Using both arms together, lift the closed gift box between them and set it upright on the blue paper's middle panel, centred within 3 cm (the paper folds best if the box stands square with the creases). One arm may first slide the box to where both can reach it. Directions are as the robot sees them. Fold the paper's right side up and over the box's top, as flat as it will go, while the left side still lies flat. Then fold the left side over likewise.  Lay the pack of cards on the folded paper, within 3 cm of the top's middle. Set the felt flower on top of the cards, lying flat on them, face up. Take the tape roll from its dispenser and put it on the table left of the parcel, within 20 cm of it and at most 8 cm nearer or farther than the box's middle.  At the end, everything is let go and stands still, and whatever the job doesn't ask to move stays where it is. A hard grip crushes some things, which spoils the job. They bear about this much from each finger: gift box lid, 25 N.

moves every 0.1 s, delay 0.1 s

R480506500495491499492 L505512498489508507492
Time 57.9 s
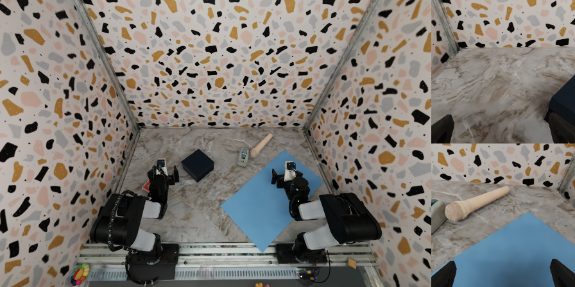C550 R587697372501527596600493501094 L437693373487525596599505512094

R460512500490481497491 L509525495479515514492
R440514501487473496495 L513526494471525521500
R428508504488467496500 L514519496468532525500
R422506505489465497500 L516516496466540525500
R421508503488464497500 L518519492463546524500
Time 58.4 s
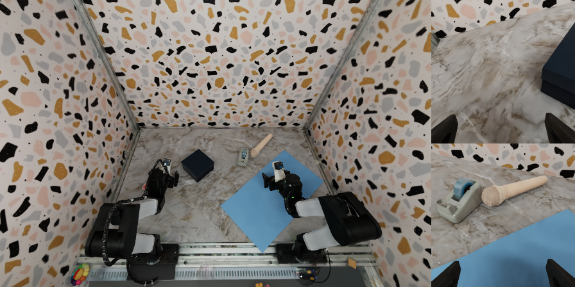C550 R570702372478540589596492528086 L440699373500548588596524487087

R420512501487464498500 L519520488463551518500
R421512500487464498500 L520518486464554513500
R422510499487464499500 L522515485468557504500
R422508498488463499500 L524509484472559496500
R423507497488464500500 L525503486479559484500
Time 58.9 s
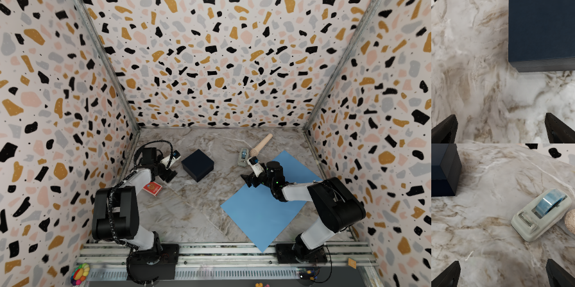C550 R540705375443551564574497567086 L444701378530578555565525428087

R424508495488464501500 L526497487484557474500
R429509497489468501500 L523495493492548464500
R433509499490471501500 L520494500498539457500
R443510502493479501500 L524502503499525463500
R450511505495485501500 L529509507499514471500
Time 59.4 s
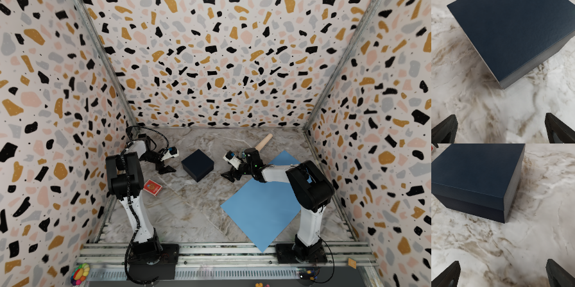C550 R511707379424556532543507590086 L446706385571569515516505401087

R461514508499493501500 L535513502498506482500
R467514514502499501500 L538515503498502489500
R476514509501500501500 L532511499498501494500
R481510508500500501500 L524510492495500495500
R487502507 L513504492495499496500
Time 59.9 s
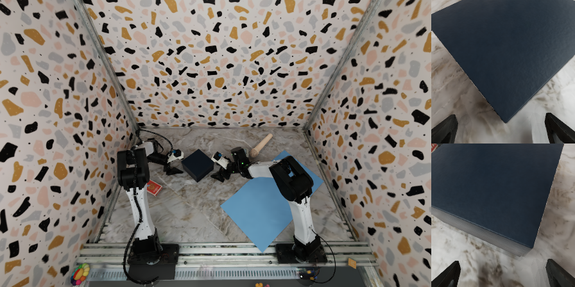C550 R499715381421557524535509593086 L456714387580559508507505400087

R490496507 L507500494495499496500
R492495506 L505497494495499495500
R493495505 L505496493495499495500
R493495505 L505496493495499495500
R493495505 L505496493495499495500
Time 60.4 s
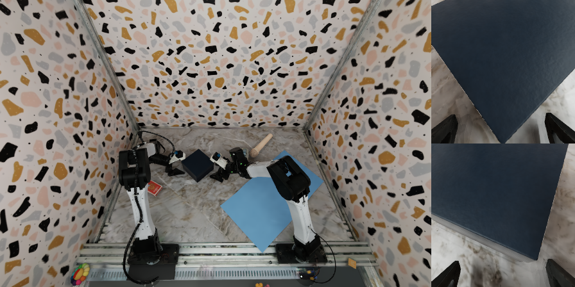C550 R498716382421557524535509593086 L457716387580559509507505400087

R494496504 L505496493495500496500
R496498502 L505497493495500496500
L503498494496500497500
L502499496
L501501498
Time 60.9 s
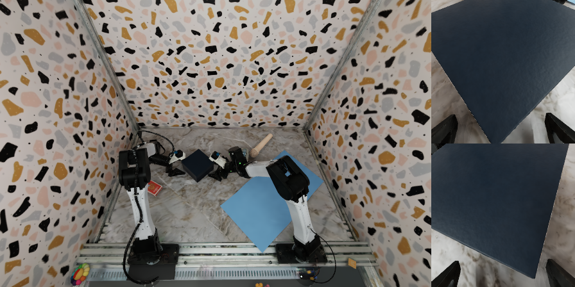C550 R496715383421556524535509593086 L459715386582557507508501400087

hold
L500502500
L500502500
L500502500
L500502500
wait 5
R491502500501501499500 L509500502502500501500
R481503500501503499500 L519500503503500502500
R476503498500501499500 L524498502503500501500
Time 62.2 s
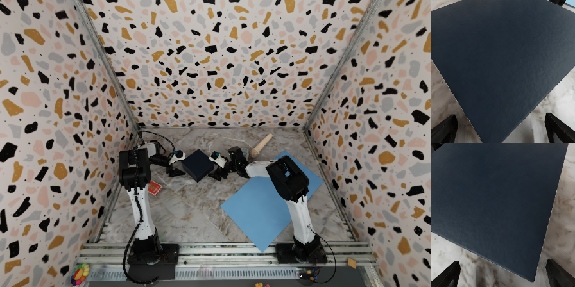C550 R495715383421556525536508593086 L460716385583556506508499400087

R476503494 L524491503505501500500
R483497493499498502500 L516484505506501498500
R486491494500496504500 L516480500504502496500
R487488492500495504500 L517477497502503495500
R486486489500494504500 L518474495500503494500
